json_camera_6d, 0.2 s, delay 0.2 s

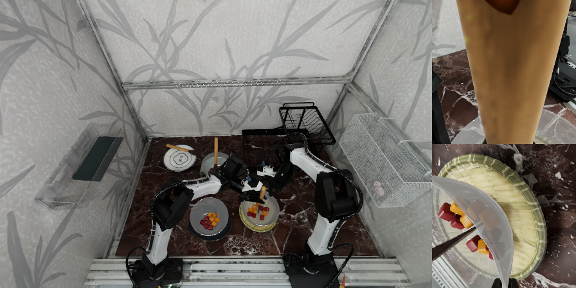R 255 228 866, -33 82 47, 68 -15 72, 5. L 195 234 789, 86 47 -19, -49 69 -52, 17. Camera 904, -4 -66 -75
{"right": {"position": [0.255, 0.228, 0.866], "rotation": [-0.659, -0.556, 0.506, 0.676, -0.146, 0.722], "gripper": 0.005}, "left": {"position": [0.195, 0.234, 0.789], "rotation": [0.118, -0.542, -0.832, -0.495, 0.695, -0.522], "gripper": 0.017}}

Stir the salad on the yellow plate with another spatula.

{"right": {"position": [0.255, 0.228, 0.865], "rotation": [-0.659, -0.557, 0.505, 0.676, -0.145, 0.723], "gripper": 0.002}, "left": {"position": [0.209, 0.251, 0.782], "rotation": [0.294, -0.730, -0.617, -0.455, 0.460, -0.762], "gripper": 0.000}}
